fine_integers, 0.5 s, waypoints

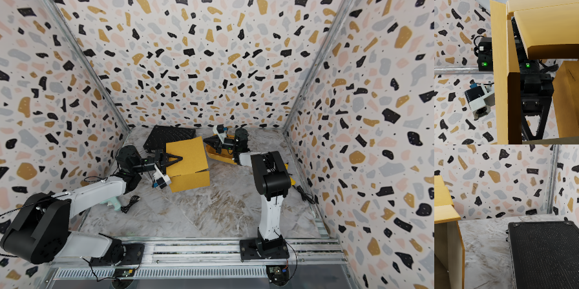R 450 -60 211, 21 98 0, 98 -21 0, 0. L 307 49 253, 19 -98 -1, -2 1 -100, 2. Camera -62 -91 791, 64 -3 -77, -3 -100 2
44954,-6003,21150,-13631,-10958,-13656,0,30728,4886,25318,-2208,21377,-21161,156

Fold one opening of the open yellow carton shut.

41593,-2624,19596,-14022,-10661,-13533,0,30678,4807,25363,-2171,21366,-21162,0
